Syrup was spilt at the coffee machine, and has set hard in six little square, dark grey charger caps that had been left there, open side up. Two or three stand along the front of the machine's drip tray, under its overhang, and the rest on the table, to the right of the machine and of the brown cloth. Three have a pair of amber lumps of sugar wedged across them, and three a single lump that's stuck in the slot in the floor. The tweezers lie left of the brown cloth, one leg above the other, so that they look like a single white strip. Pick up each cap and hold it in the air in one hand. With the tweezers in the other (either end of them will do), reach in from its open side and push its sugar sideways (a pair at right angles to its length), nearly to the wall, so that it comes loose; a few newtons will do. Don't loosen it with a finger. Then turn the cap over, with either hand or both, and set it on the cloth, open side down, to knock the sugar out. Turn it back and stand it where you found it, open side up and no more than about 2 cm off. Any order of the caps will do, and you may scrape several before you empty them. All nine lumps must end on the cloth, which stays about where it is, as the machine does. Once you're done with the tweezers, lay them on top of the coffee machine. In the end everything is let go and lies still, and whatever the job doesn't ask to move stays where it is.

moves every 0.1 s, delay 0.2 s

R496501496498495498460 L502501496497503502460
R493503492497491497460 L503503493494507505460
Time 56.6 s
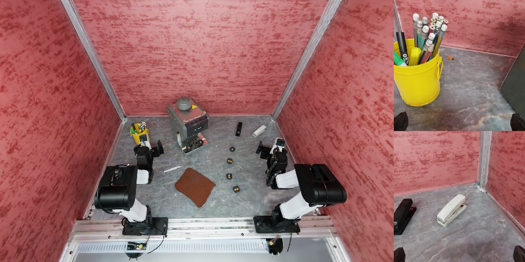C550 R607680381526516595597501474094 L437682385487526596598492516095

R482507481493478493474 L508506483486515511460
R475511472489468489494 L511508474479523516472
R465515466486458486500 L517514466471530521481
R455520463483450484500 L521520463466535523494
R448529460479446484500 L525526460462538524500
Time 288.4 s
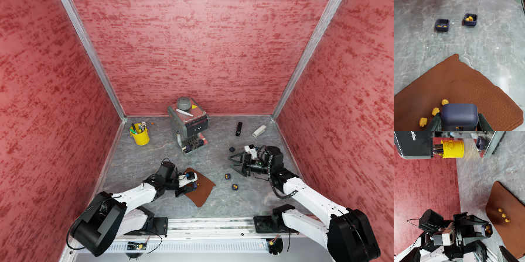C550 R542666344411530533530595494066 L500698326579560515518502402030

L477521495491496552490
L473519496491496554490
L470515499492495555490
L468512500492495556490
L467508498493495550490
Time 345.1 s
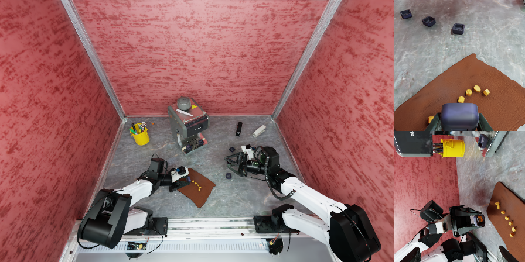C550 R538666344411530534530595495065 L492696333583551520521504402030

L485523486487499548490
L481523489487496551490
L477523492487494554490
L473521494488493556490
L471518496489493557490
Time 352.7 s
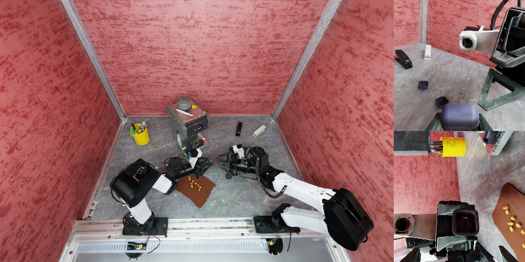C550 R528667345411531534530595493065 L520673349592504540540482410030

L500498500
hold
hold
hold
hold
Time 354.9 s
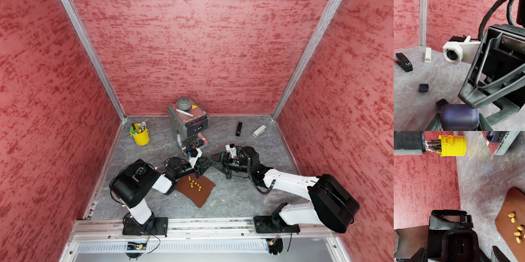C550 R520670348411530534530595494050 L520672349592503540540483410030

hold
hold
R500500499500500500475
R500500500500500500475
R500500500500500500486
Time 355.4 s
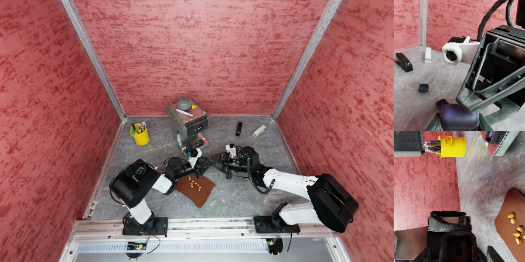C550 R520671348411531534530595494041 L520672349592503540540483410030

R500499499500500500492
R500499500500500500492
R500499500500500500492
L500500500499500500525
L500500500499500500525
R506500506500502500490 L500500500499500500518
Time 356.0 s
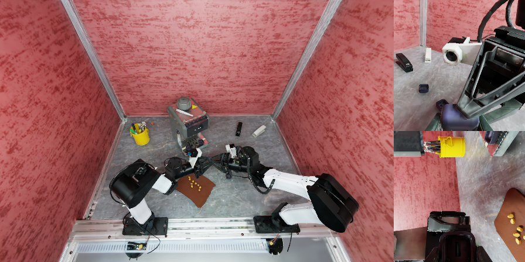C550 R520671348411531534531595493030 L520672349592503540540483410033

R511500511500505500490
R518502512501507497490 L492499498
R523505512502508494490 L484497496
R528515498505507482490 L463491490
R532526485507507471490 L445492484
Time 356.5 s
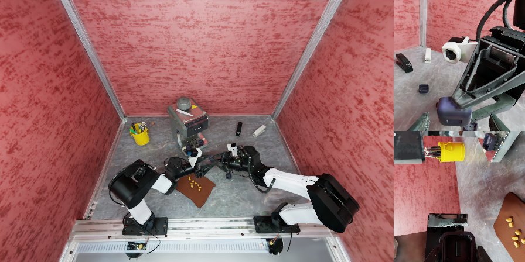C550 R521671350412531536530595493030 L520672349592503540540483410054

R538539472508507459490 L434492478498502501500
R543552465508508451490 L435494474496505502500
R550565462507509444490 L446502473494507503500
R558571463506511441490 L457508473491509503500
R564570465507513439490 L474516475489510503500
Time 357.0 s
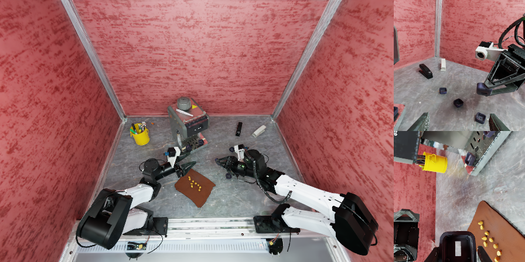C550 R530672344428548550557582504030 L495660346588496547547490412054

R568565468509514439490 L484519479488510502500
R568558472511514442490 L495518483489508501500
R568551477512515446490 L500516488491506500500
R561548486511514457490 L502514491493504500500
R553545493510513468490 L500513494494503500500
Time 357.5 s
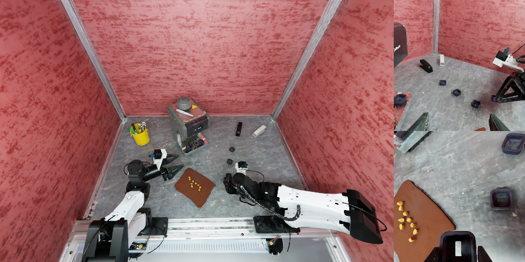C550 R542692329469573561594532508030 L484658341590500543542488410054

R542534499508511480490 L500512496494502500500
R530524502507508488490 L500512496494501500500
R519511504506505495490 L500510497495501500500
R515505503505504496490 L500507499497500500500
R515503502504503496490 L500502500
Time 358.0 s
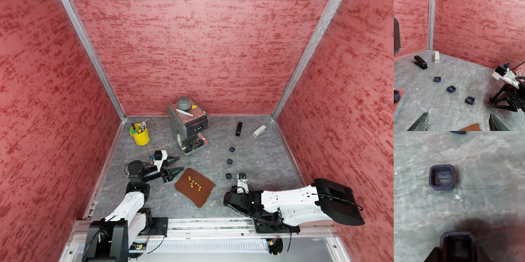C550 R553707325498574567600502501030 L484661339592501540540484410054

R516504501503502494490
R516504501502502494490
R517505500502502493490
R515504500501502494490
R512503500501501495490
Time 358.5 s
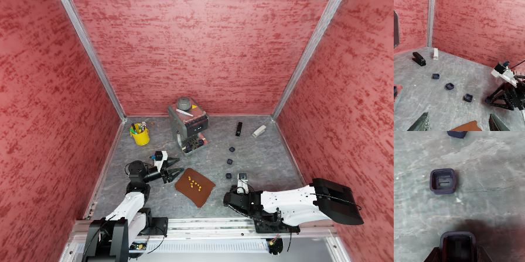C550 R553707326498572569600504500030 L484662339592502540539482410054

R508502500500501496490
R505501499
R502501499
R500500500
hold
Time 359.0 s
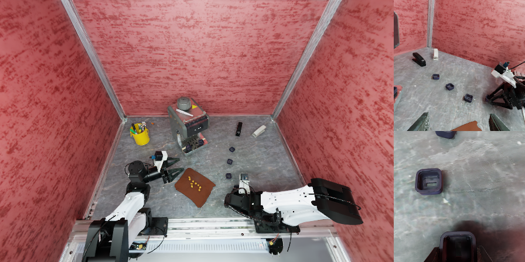C550 R557708326502571570600499498030 L484662338592502540539483410054

R498499500
R498499500
R498499500
R498499500
R498499500
R498499500
R498499500
R498502500
R498504501
R498506501
R498507501
R498506500
R499506500
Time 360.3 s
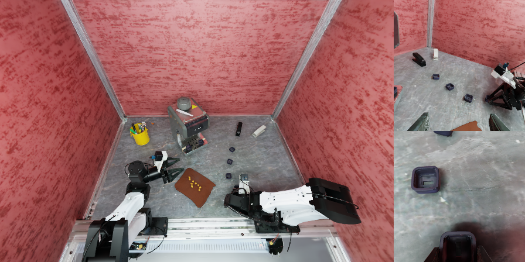C550 R557709326503571570600498498030 L484662338592502540539483410054

R500505499
R502505499
R502504499500499500528
R503504499500499500528
R502504499500499500519
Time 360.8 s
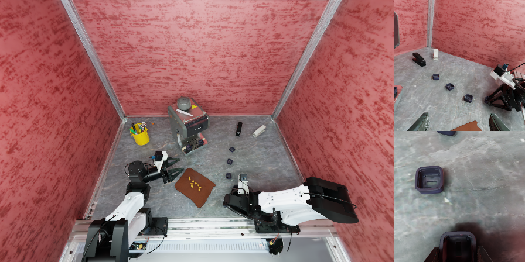C550 R556709327502571570600499498033 L484662338592502540539483410054

R501502499
hold
hold
R501494498
R501488496
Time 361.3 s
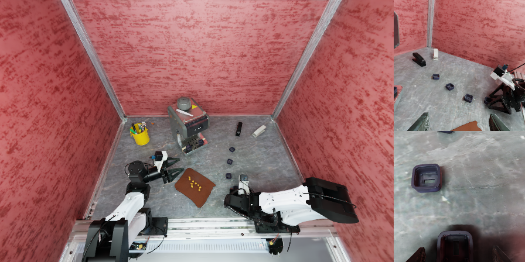C550 R556710326502571571600500498056 L484662338592502540539483410054

R501476493
R499467491
R499462482
R503462473
R508468469500504496500
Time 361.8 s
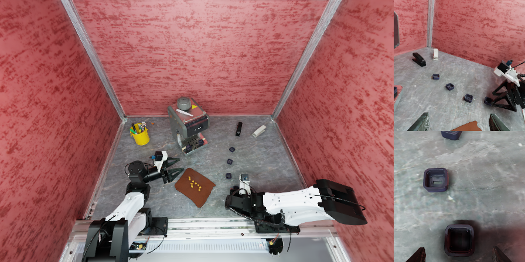C550 R556705325499571570600500500056 L484662338592502540539483410054

R513472471500506496500
R516479480501507496500
R517484487502507496500
R515490495502507497500
R511492499502505498500
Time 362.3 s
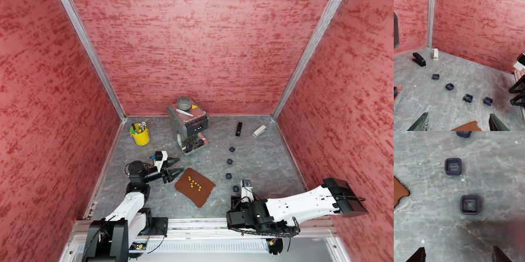C550 R552694312496572569600502504056 L484662338592502540539483410054

R507493501502504499500
R504493501502502499500
R503493501
R502493501
R502494501
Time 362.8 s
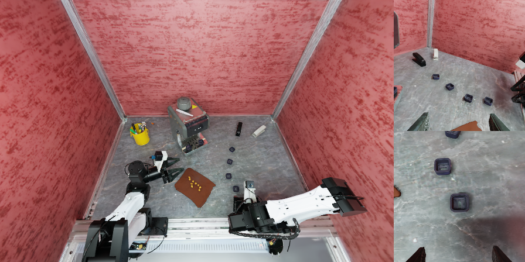C550 R556693311501572569600500499056 L484662338592502540539483410054

R501496501
R501498501
hold
hold
hold
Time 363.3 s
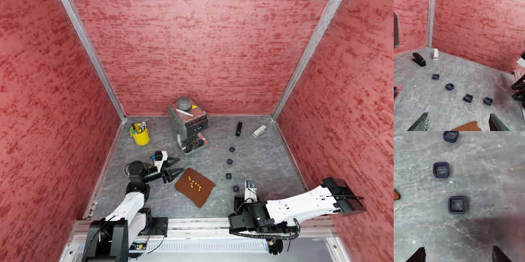C550 R556692311502571571600499498056 L484662338592502540539483410054

hold
hold
hold
hold
hold
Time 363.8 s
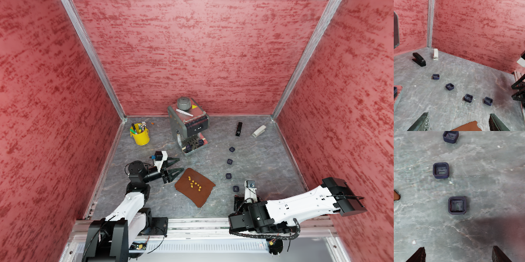C550 R556691311502571571600499498056 L484662338592502540539483410054

hold
hold
hold
hold
hold
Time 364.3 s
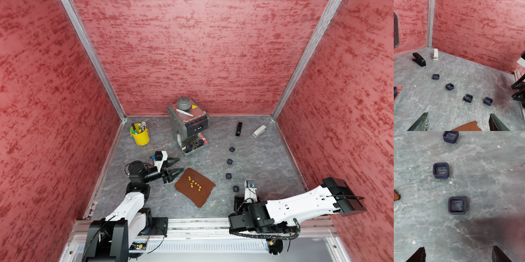C550 R556691311502571571600499498056 L484662338592502540539483410054

hold
hold
hold
hold
hold
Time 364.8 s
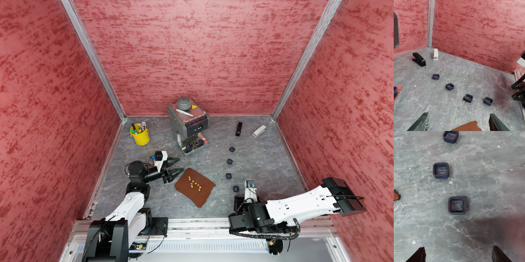C550 R556691311502571571600499498056 L484662338592502540539483410054

done
